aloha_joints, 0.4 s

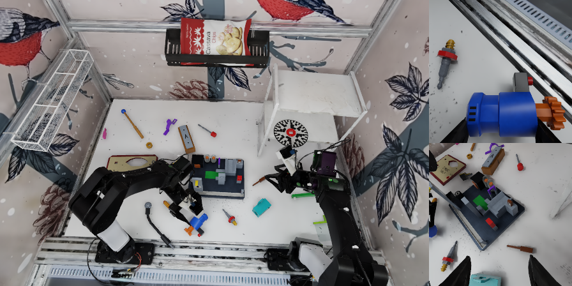R joints -8 61 43 -40 -47 -34, 259 -215 171, 44 68 -59, 71 -66 -23, 59. L joints -36 97 50 -47 47 96, 129 62 55, -47 -55 -69, -77 64 1, 64. Camera -108 -19 932, 54 2 -84, 4 -100 0
[-0.621, 1.685, 0.866, -0.823, 0.813, 1.678, 0.69, -0.136, 1.068, 0.755, -0.695, -0.816, -0.597, 0.63]

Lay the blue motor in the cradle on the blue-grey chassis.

[-0.620, 1.670, 0.863, -0.820, 0.811, 1.674, 0.25, -0.136, 1.068, 0.755, -0.695, -0.816, -0.597, 0.64]
